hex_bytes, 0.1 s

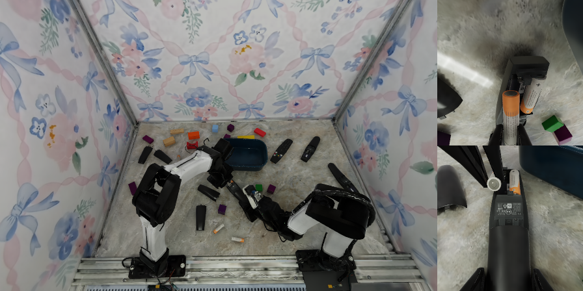R 96 867 359, -53 50 68, 79 0 62, 39. L 17 827 426, 32 95 4, 68 -26 68, 13. Camera 882, -2 80 61, 100 2 0

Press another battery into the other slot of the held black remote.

800800800800800800FFF8067FF809806805802FFF
